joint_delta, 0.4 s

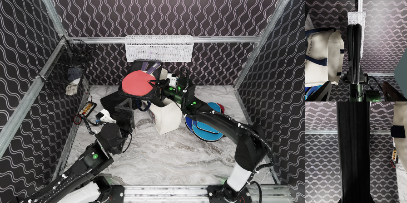R joints 37 101 84 16 -18 90, 414 75 358, 56 83 -2, -2 -1 -100, 15. L joints -48 43 45 -1 -36 -90, 263 160 366, 98 -21 -1, 1 -1 100, 83. Camera -137 62 892, 63 0 -77, 0 -100 0

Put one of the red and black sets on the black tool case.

R500503501492499500494 L508508500511510501499
